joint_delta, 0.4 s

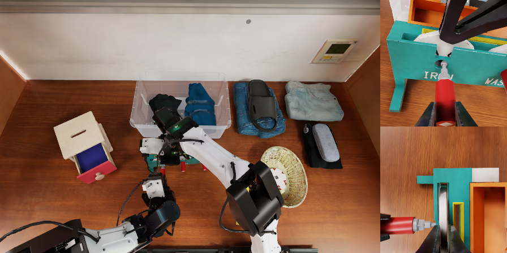R joints 39 118 96 -54 -19 -53, 316 82 103, -3 39 -92, 100 7 -1, 6. L joints -61 86 14 34 -52 -45, 249 79 71, 92 -2 -40, 7 -98 20, 16. Camera 60 -15 820, 47 -1 -88, 0 -100 1

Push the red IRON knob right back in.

R500500508492499502494 L529507492541524521485
